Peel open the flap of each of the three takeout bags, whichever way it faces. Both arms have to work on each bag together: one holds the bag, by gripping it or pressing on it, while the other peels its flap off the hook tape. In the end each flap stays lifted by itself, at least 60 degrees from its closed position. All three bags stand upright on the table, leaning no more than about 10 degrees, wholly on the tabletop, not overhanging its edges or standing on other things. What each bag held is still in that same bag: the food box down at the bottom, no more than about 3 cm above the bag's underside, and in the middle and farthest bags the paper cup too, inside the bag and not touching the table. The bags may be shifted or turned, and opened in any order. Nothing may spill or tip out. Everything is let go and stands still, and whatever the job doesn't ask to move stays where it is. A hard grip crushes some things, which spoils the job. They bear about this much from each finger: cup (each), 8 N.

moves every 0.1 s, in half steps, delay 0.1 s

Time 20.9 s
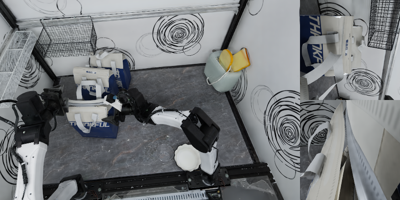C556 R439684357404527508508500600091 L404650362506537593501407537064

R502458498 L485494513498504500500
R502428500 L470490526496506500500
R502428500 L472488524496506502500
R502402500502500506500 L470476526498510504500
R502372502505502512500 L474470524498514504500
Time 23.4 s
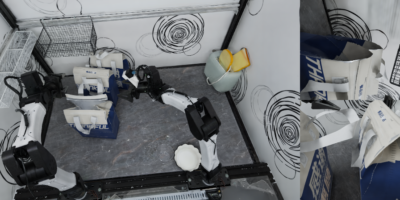C556 R457679387403523513515508599092 L390667393515548586507413548064

R498440558517504515500 L498496504
R498440552517504515500 L498498504
R496440554517504515500
R500446552517504515500
R503448546515504513500
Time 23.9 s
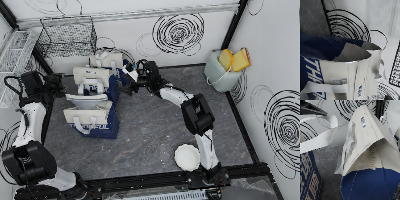C556 R455678397403519515516507598092 L390667394515548587507412547064

R503446540517504513500 L500494500
R501442536517504513500 L500494500
R501444536517504513500 L500494500
R501444538517504513500 L500494500
R503446536515504513500 L500494500
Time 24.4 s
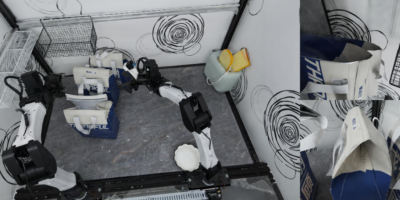C556 R455678402403518515517507598092 L389667394515548587507412547064

R504446530515504511500 L500496500
R504446522515504511500
R503444518517504511500
R505446518515504511500
R503446518517504511500
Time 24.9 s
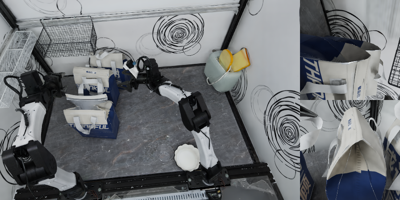C556 R455678404403517516517507598092 L389666394515548587507412547064

R503450516515504509500
R503464512512502507500
R503482508506502502500
R502494504
hold
